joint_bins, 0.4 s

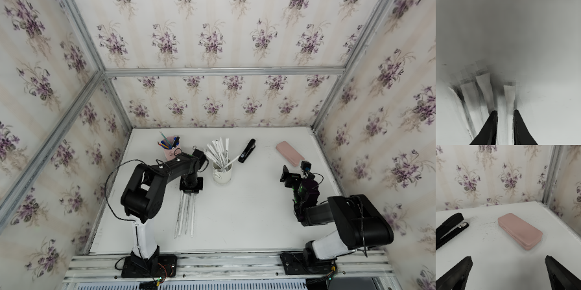R joints 3 89 12 66 11 4, 364 -314 118, 98 -13 -17, -14 -99 -4, 84. L joints -25 112 73 -54 1 -25, 300 162 20, -5 0 -100, 0 -100 0, 17. Camera -126 51 877, 65 -1 -76, -2 -100 0

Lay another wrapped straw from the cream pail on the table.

128 128 128 128 128 128 255 118 88 122 127 115 123 53
